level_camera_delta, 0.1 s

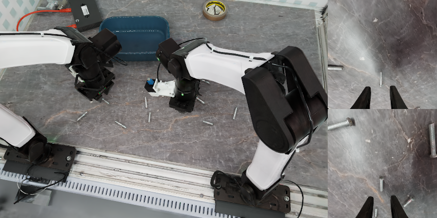R 53 684 324, 1 100 0, 29 0 96, 24. L -202 686 362, 0 100 0, 62 1 79, 29. Camera 728, -1 91 42, 100 1 0

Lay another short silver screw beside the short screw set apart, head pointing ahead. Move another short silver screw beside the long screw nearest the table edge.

R500500500500500500501 L501502499499500500499
